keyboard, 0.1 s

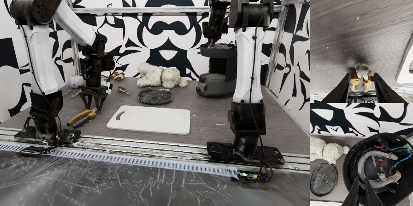R 257 130 1012, 7 78 62, 100 -2 -8, 12. L -249 361 802, -6 99 -15, 92 0 -40, 46. Camera 393, 0 39 92, 100 0 0

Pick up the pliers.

R> a10 r3 s18 q1 z15 L> d1 f3
